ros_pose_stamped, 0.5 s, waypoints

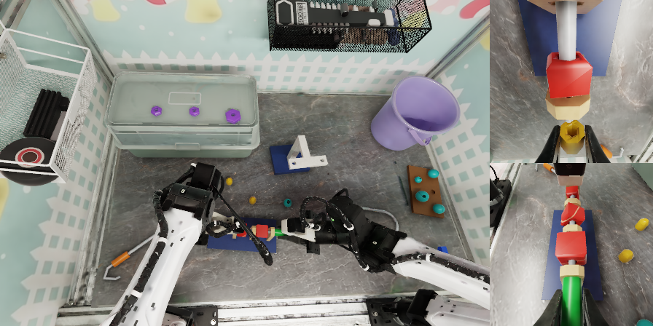R 210 28 85, 9 81 -57, 99 -10 1, 19. L 231 259 88, 0 9 -100, -99 10 1, 19. Camera 127 179 750, 40 -8 -91, -4 -100 7
right_pose: {position: {x: 0.2101, y: 0.0279, z: 0.0849}, orientation: {x: -0.657, y: -0.596, z: -0.344, w: 0.307}}
right_gripper: {position: 0.0188}
left_pose: {position: {x: 0.2306, y: 0.2593, z: 0.0878}, orientation: {x: -0.669, y: 0.741, z: 0.034, w: 0.032}}
left_gripper: {position: 0.0194}

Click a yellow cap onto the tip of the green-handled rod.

right_pose: {position: {x: 0.2100, y: 0.0278, z: 0.0849}, orientation: {x: -0.657, y: -0.596, z: -0.343, w: 0.307}}
right_gripper: {position: 0.0000}
left_pose: {position: {x: 0.2321, y: 0.2530, z: 0.0884}, orientation: {x: -0.672, y: 0.739, z: 0.029, w: 0.032}}
left_gripper: {position: 0.0000}
